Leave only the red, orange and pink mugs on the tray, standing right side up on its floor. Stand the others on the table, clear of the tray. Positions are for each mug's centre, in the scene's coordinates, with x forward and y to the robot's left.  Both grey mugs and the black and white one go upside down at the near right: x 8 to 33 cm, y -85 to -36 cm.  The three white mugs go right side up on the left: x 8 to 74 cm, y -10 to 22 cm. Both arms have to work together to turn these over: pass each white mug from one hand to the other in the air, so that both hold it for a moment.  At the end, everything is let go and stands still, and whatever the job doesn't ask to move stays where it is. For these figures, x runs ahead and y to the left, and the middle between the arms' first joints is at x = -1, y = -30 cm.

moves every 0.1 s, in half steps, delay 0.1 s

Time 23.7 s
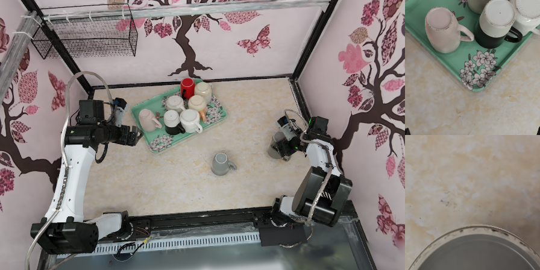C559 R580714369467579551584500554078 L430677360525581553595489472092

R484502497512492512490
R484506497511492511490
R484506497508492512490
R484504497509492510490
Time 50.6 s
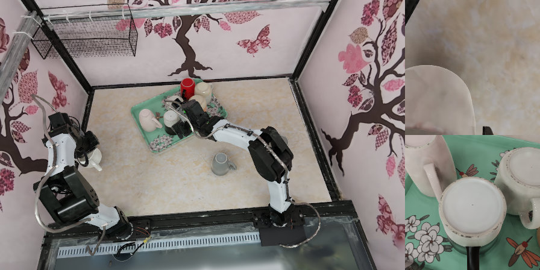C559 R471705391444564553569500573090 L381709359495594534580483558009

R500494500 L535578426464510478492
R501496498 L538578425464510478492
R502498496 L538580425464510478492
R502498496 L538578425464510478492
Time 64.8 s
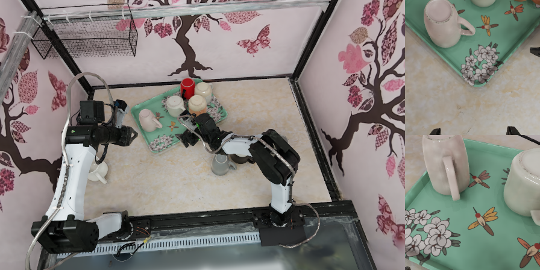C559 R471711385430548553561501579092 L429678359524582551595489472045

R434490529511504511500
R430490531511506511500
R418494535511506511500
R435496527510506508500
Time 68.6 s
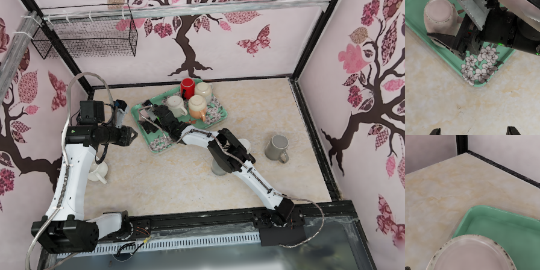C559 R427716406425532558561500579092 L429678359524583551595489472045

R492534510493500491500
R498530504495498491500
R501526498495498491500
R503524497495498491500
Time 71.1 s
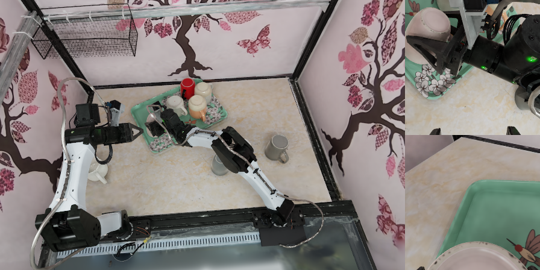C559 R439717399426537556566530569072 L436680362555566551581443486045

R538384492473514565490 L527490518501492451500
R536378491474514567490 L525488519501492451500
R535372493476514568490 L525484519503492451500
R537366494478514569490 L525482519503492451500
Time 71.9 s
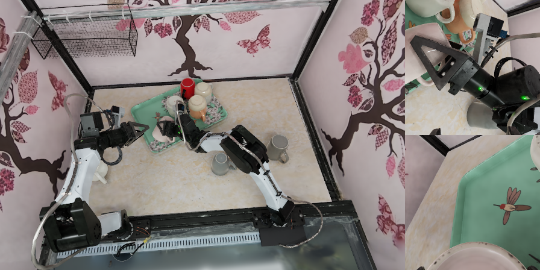C559 R452717395425534557560571536072 L442683366571544555553415499045

R495346511517504546490 L508468506512502488500
R495346513522502542490 L506476500510502491500
R495346511525500539490 L506482496509504495500
R495348511526500537490 L506484496509504495500
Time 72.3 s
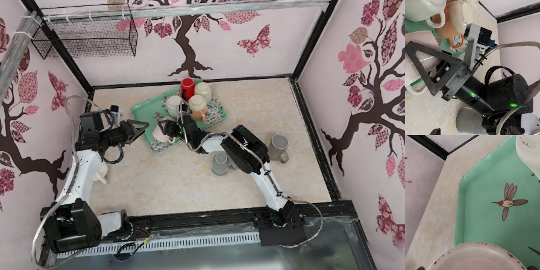C559 R452715395425532557558574534072 L442680367572540557550414497045

R495354511525500534490 L504488495506504496500
R510368506514506543490 L508494501502500486500
R526396500500510548490 L510498506499496476500
R537430494486512548490 L513500510497492466500
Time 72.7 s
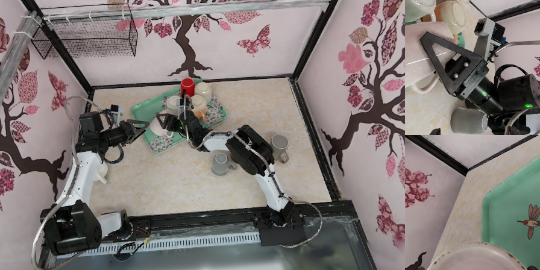C559 R455699395422518560546582535072 L444681367575534557543410497045

R544456494478512547490 L516492513498490462500
R544462494475514548490 L518482519502490460500
R544456494475514550490 L519476521504490460500
R541446496477514549490 L519472521506492461500
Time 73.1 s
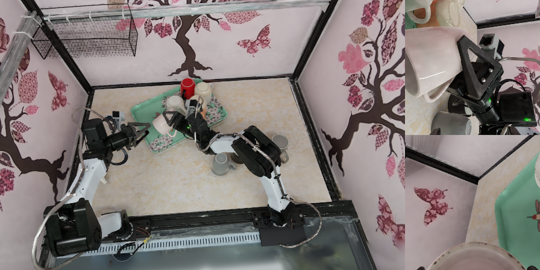C559 R462698393423515562532593517072 L446682368577521561525403502045

R538442498482514547490 L517472522504492465500
R534444501487514542490 L512478522503492471500
R522456505493512532490 L507480518504494480500
R519466506495510526490 L504484517504494484500
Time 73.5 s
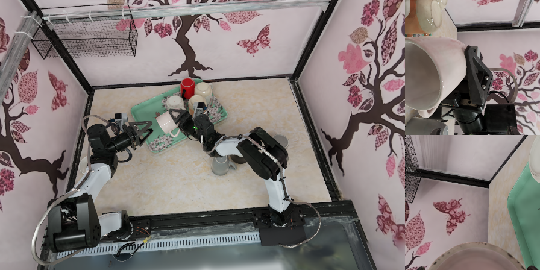C559 R466693392425509565517598506072 L448680369578510562511401502045

R518472503497510523490 L504490517502492486500
R521474502495510522490 L504496517500492485500
R523472503495510522490 L506500518500492485500
R523468503497510523490 L503498519500490485500
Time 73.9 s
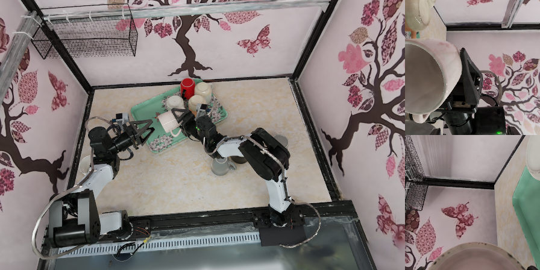C559 R469693391426508567510599499072 L449680369579504562503400502045

R520468504498510521490 L501498518501490487500
R515472506502508516490 L500496515501490492500
R510476506505508513490 L497496516502492496500
R508480508507506509490 L496500516501492498500
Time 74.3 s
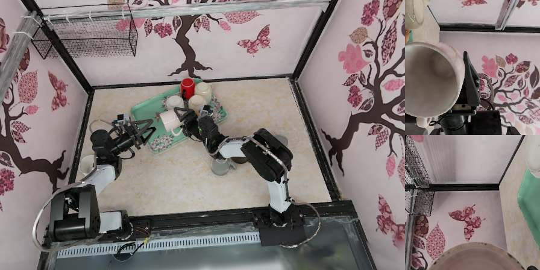C559 R470691391427506568505600496072 L450679369578501562499400502045

R506482507508506508490 L496502516500492500500
R506482507508506506490 L496504514500492500500
R506482507508506506490 L497504512500494500500
R505486504507504505490 L498502510
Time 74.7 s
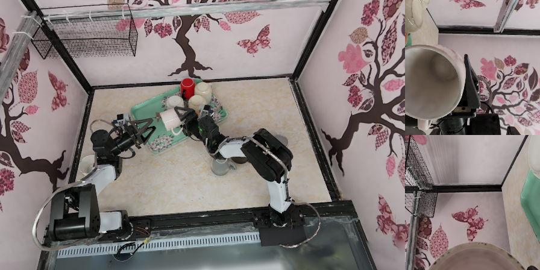C559 R471690392428503569503600498072 L449679371577501564499400502045

R503492503 L498502506
hold
R500504500 L500496500
R500506500
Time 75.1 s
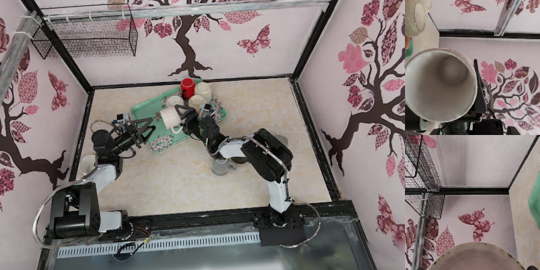C559 R471688392428501570501600500072 L449680371576501565499400502045

R500508500
R498508499
R498508499
R498508499
R498508499
R500508500
R498506499
R498506499 L510496513500502500500
R498506499 L517496527500506500500
R498506499 L531494545500508500500
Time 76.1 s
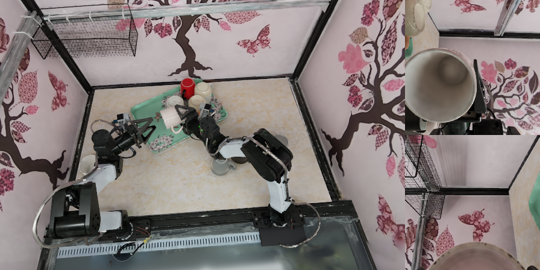C559 R471688392428501570501600500072 L451680373577501563499400503045

R499506502 L535496551499508502500
R498506499 L529496538
R498506499 L524496532
R500506500 L521504528
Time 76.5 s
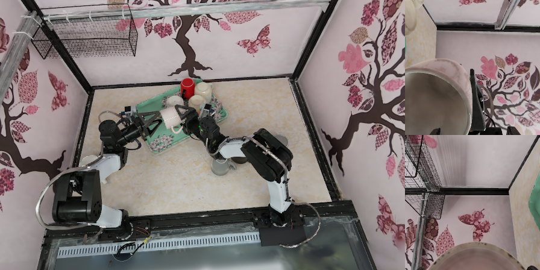C559 R471688392428501570501600500072 L457678379580500560499400502045

R500506500 L521506528
R500506500 L518508525
R500506500 L512506522
R500504500 L510506522
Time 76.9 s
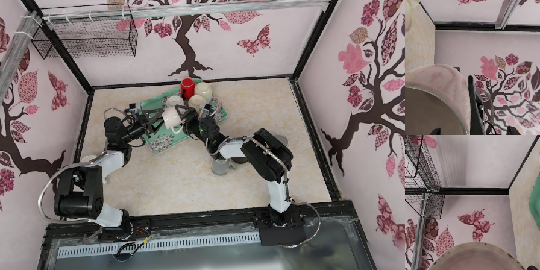C559 R471688392428501570501600500072 L460678381580500560499400502045

R500504500 L510506522
R500504500 L509506519
L507506518
L506508516
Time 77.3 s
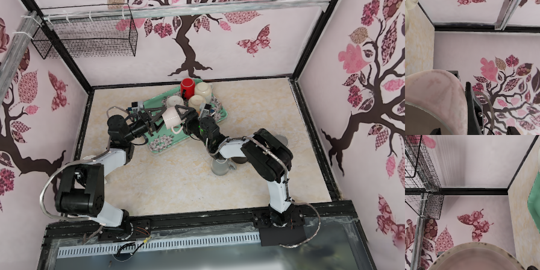C559 R471689392428501570501600499072 L462678383580500560499400502045

L505508513
L502508510
L501506509
L501506509
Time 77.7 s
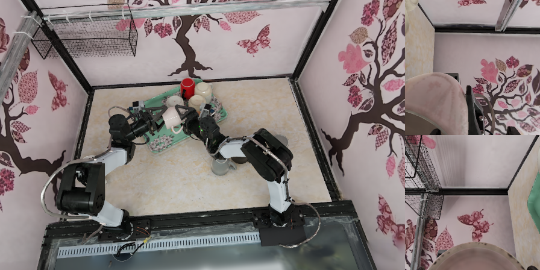C559 R471689392428501570501600499072 L462678384580500561499400502045

L501506509499498502460
L499506508499498502460
R498508499 L500496504502498501475
R498508499501500492490 L501492503497498497488
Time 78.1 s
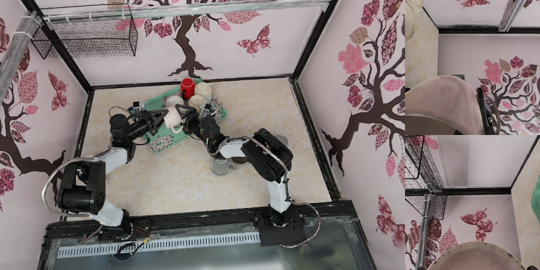C559 R471688392428500569498600498072 L462680384579502561503400500011

R498508499503500493490 L501492503494498493489
R498508499503502493490 L499492502494498493489
R498508499503502493490 L499492502494498493490
R499506502503502493490 L499492502494498493490
R503506503503502493490 L499492502494498493490
R503506503503502493490 L499492502494498493490
R501506503503502493490 L499492502494498493490
R501506503503502493490 L499492502496500494490
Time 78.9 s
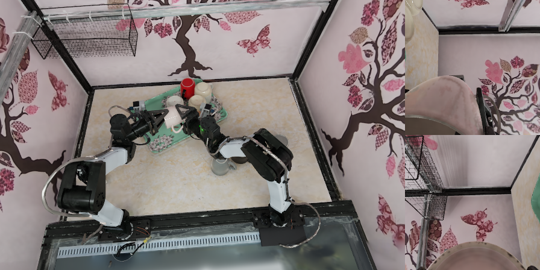C559 R471688393428500570498600498072 L462680385579502561502400500011

R501506503503502493490 L499494502496500494490
R501506503503502493490 L500494500495500496490
R501508503503502493490 L500494500495500496490
R502508501502502494490 L500496500
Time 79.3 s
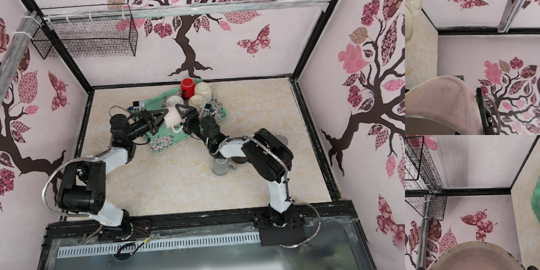C559 R471688393428501570499600498072 L462680385579502562502400500011

R502508501502500494490 L500496500
R500508500502500494490
R500510500502500494490
R499510497
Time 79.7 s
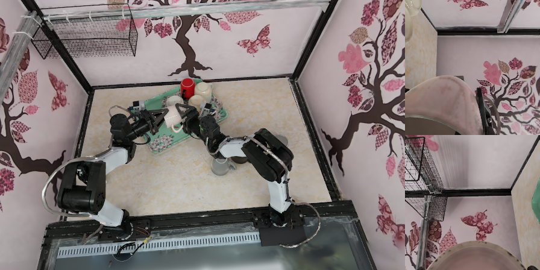C559 R471687393429500570499600498072 L462679385579501562501400500011

R501512498
R501514498
R501514498
R499512497500498494522
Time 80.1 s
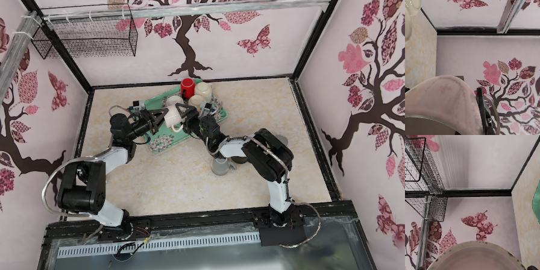C559 R471687393429500570499600499072 L462679385579501562501400501011

R499514497500498496522
R499512497498498499520 L499502497502502501492
R497508497486498513500 L500494494523504512492
R497506497479498519500 L501488492532504516491
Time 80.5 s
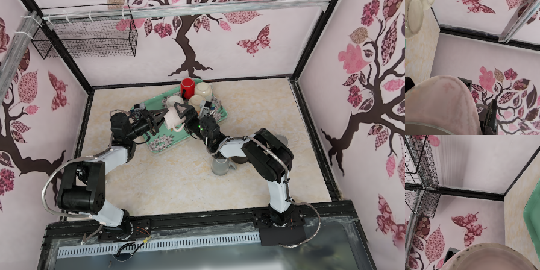C559 R472688393429501571511599509093 L462681386578505563492402517009

R497504497478498521500 L504488491533504518491
R499504497478498521500 L504488491533504518491
R514506482481496514500 L479494489532504518491
R531504467484494506500 L452502486528502516491
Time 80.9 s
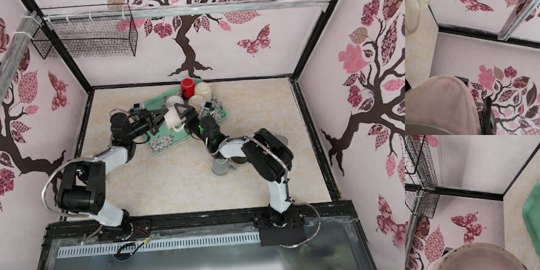C559 R472690393429503571510599506093 L462680385579503561494401512009

R541502470490492492500 L448512494523508529491
R542494478495488476500 L449510509523510542491
R539490499499486467500 L466508518522516555491
R538496507501486461500 L479518519518520560491
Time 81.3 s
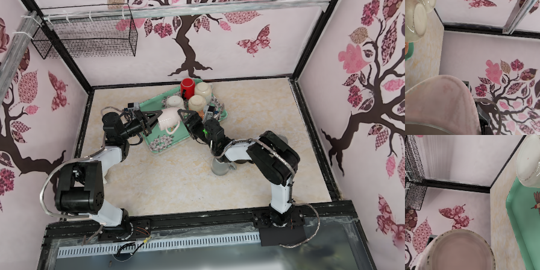C559 R477693389427513567522597506093 L455680386581508558505400506009

R534502508501484457500 L483540515509524562491
R527500509502482455500 L482564507501524565491
R522490514503480456493 L481576505494526565491
R523480518506480459493 L481592503490526565491
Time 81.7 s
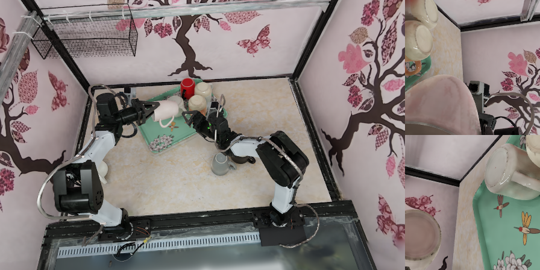C559 R483699391428532562548587511090 L453676391582524553532405495009

R523482518506482459488 L480598500487526566491
R525484517505482457492 L477596497487526566491
R525486517505484457487 L479588493487528566491
R527490518503484456491 L480582490488530564491
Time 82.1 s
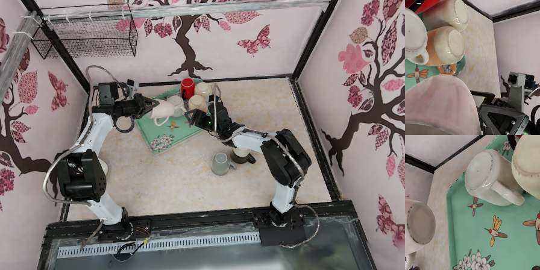C559 R486700395433547557569569523073 L449682397573550546559420492009

R529500519502486455487 L480578485488532564491
R531508519500488452491 L485578483486534564491
R532520522499490450487 L486578481484536563491
R535528521498492449491 L484576482484536565491
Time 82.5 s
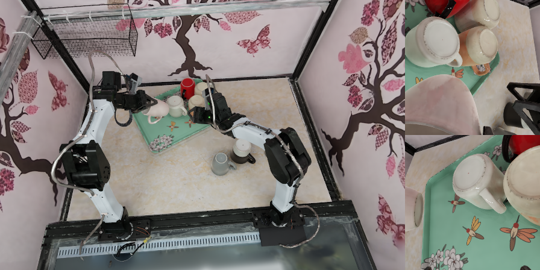C559 R488701398439558554579551534059 L447685401563566542576436487009

R540526523500492448487 L480578481484536565491
R542522524502494449491 L477576477483536567491
R543518527502494449494 L476576475481536566491
R543516527502496449500 L475576477481536566491
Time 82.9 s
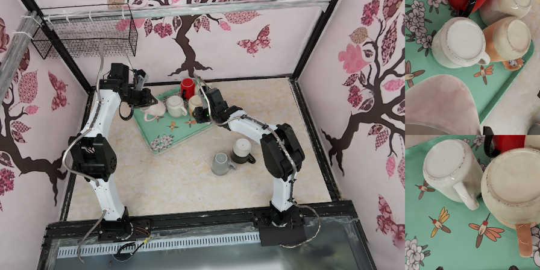C559 R492706402454572552587523544045 L446690405544582536590461478009

R543516527502496449500 L473576476480534568491
R546516526504498450500 L470576474480534568491
R537508515499502465500 L467578475479534565491
R529500508497506481500 L464580476478532562491
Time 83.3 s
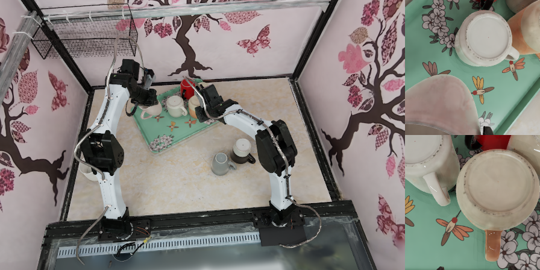C559 R496710406468579553586502551045 L445694407528590534594482471009

R519492501496510494500 L464588476477528549491
R512486503497512501500 L467594471477524538491
R508484506498514506500 L472590469477520529491
R507484505497514507500 L476580468479518524491
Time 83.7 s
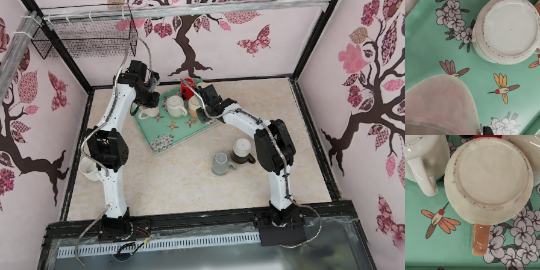C559 R497711405471580552585497552045 L442702408516594531594495467009

R505484504497514507500 L481570473481518520491
R505486504497512507500 L483568473481518518491
R505490504498510506500 L484568471482518516491
R504494502498506504500 L485570470480518516491
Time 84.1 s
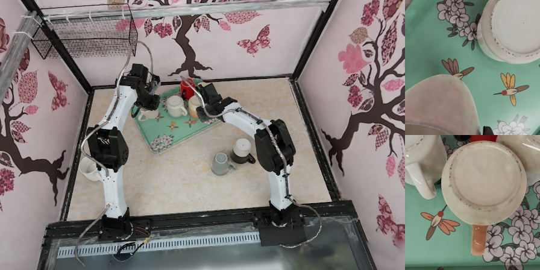C559 R498709406472581552588499548045 L442706409516594531594496466009

R502496501 L485568468480516516491
L485556470482516516491
R499496502 L485558470482516516491
R499496502 L483558467480516516491
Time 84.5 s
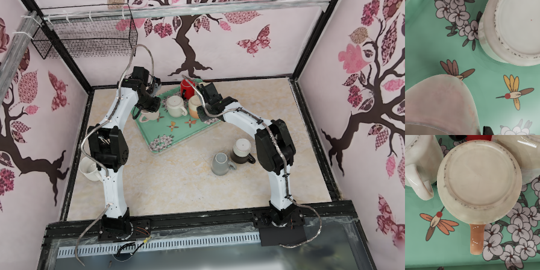C559 R498709406472581552588500547045 L442708409516594531594496466009

R499496502 L484556465480516516491
R500496500 L484552465480516516491
R500496500 L484548465480516517491
R500496500 L485546463480516517491
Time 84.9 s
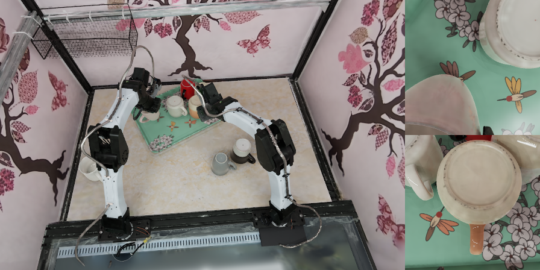C559 R498709406472581552588500547045 L442709409515594531594496466009

R498496499 L485546463480516516491
L485546463479516515491
R498496499 L487544464479516515491
L490536468482512512491
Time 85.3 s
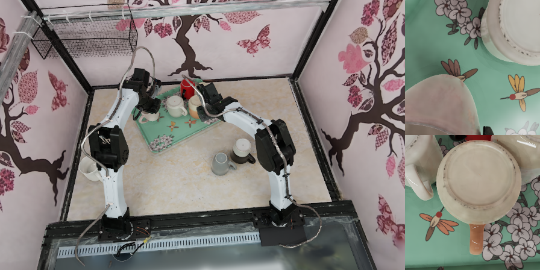C559 R498709406472581552588500547045 L441713408513596527593498463009

L492522473486510507491
L497506481492506503491
L500498489
L500498494
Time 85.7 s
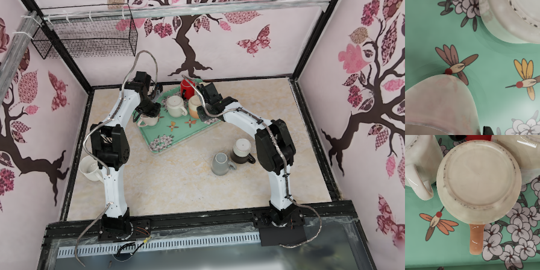C559 R498709406472581552588500547045 L440715406511597523591499459009

L500498494
L500498496
L500498496
L500498496
L500498496
L500498496
L500498496
L500498496
L500498496
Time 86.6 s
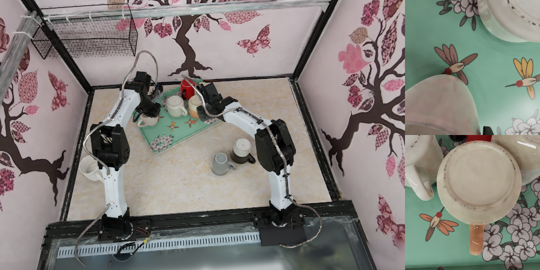C559 R498709406472580552588500547045 L440715405511597522591499459009

hold
hold
hold
hold
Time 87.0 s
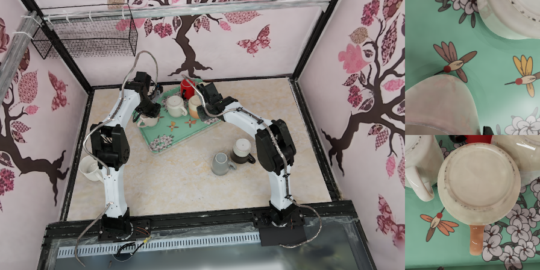C559 R498709406472580553588500547045 L440715405511597521591499460009

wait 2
R502516505500504500500
R504530512500508500500
R501552518500508500500
R497576523496508498500
R496594524494506498500
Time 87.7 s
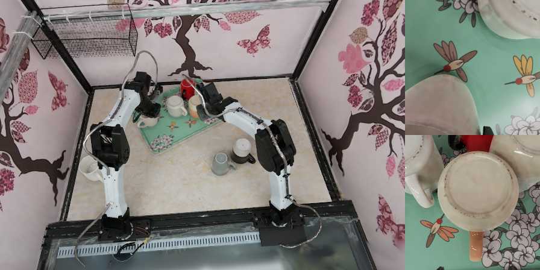C559 R497708408471578556589500546045 L440715405511597521592499460009

R495610526493506495500
R500602522492506494500
R501588518493506495500
R505570513493506497500
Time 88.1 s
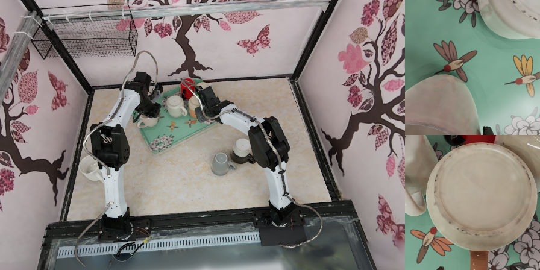C559 R495718411472579555589500546045 L440715405511597521592499460009

R505560513494506498500
R507554509494506498500
R510550506493506497500
R511550505493506495500
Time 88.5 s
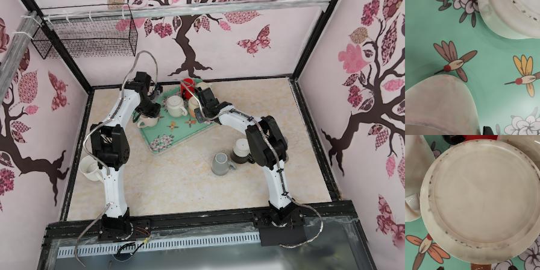C559 R494720412471578556589500546045 L440715405511597521592499460009

R512550503492506494500
R512550503492506494500
R512550503492504494500
R512544503493504497460 L499498502502500501538
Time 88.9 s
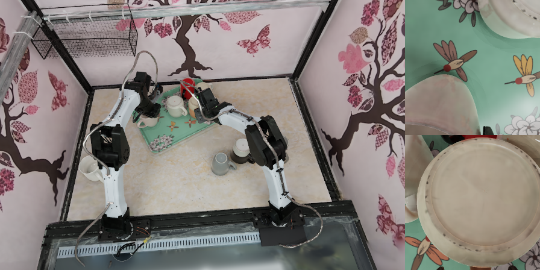C559 R495723412472579555589500545045 L440715405511597521592499460009

R510524502496504498460 L499498502502500501537
R504506502500502500476 L501500503502500501526
R504502502500502500487 L501504503
R504502502500502500486 L501508503
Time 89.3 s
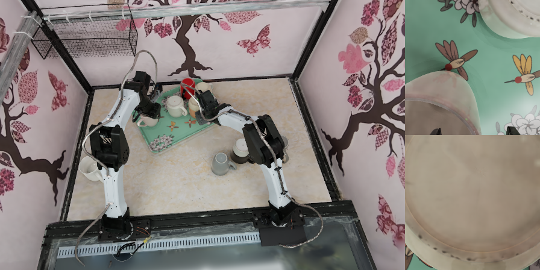C559 R496726412473580554589500545014 L440714405510597522592499460045

R504502502500502500486 L501508503
L499476497
L496448490501500498500
L496446488
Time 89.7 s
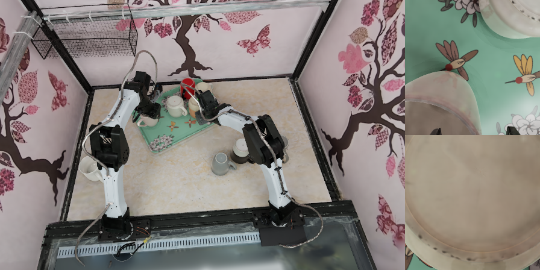C559 R496726412473580554589500545014 L440714404510597522592499460045

R505478493 L499436487508490486500
R510454487 L503436482513480475500
R514428478499502502490 L509442480513474469500
R518400468500502504490 L511448489517472466500
